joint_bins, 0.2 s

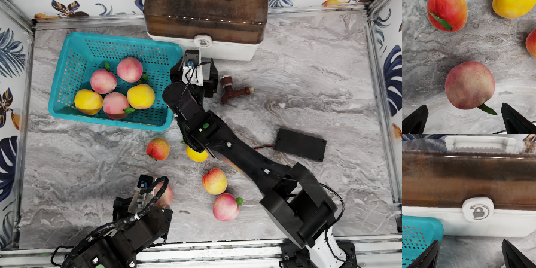R joints 42 133 95 15 47 16, 532 10 139, 95 -12 -28, -12 -99 2, 74. L joints -55 61 39 -48 -15 -36, 162 149 96, 38 -11 -92, -27 -96 0, 92. Camera 218 -2 787, 18 1 -98, -4 -100 -2

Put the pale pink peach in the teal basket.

121 137 145 118 126 127 180 134 144 114 158 130 134 255
